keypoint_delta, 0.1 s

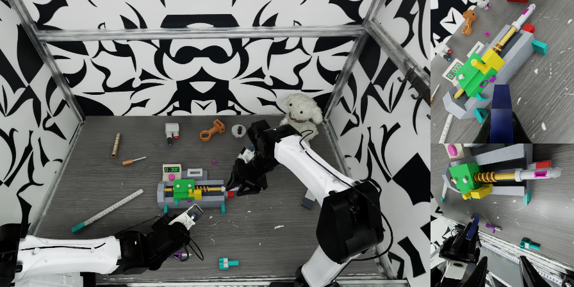R 56 683 389, -54 83 -14, 84 53 -14, 35. L -102 756 329, 27 58 77, 66 47 -58, 14. Camera 861, 0 77 64, 100 0 0

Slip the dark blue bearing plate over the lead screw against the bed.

R470505504516515498528504480 L524513496510456526522475506
